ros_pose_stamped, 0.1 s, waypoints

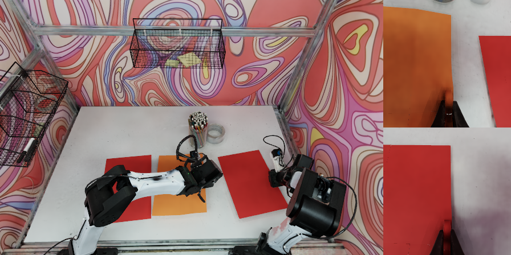R 317 -413 22, 59 12 -80, 19 -98 0, 8. L 291 -106 50, 54 -23 -81, 5 -95 30, 8. Camera -131 -46 894, 63 -2 -77, -2 -100 1
right_pose: {position: {x: 0.3172, y: -0.4125, z: 0.0224}, orientation: {x: -0.944, y: -0.089, z: -0.317, w: 0.032}}
right_gripper: {position: 0.0084}
left_pose: {position: {x: 0.2906, y: -0.1063, z: 0.0498}, orientation: {x: 0.948, y: 0.066, z: 0.277, w: 0.140}}
left_gripper: {position: 0.0085}

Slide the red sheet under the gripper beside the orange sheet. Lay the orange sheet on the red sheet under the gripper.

right_pose: {position: {x: 0.3072, y: -0.4129, z: 0.0351}, orientation: {x: -0.944, y: -0.053, z: -0.324, w: 0.025}}
right_gripper: {position: 0.0000}
left_pose: {position: {x: 0.3007, y: -0.1068, z: 0.1076}, orientation: {x: 0.921, y: 0.088, z: 0.305, w: 0.225}}
left_gripper: {position: 0.0000}
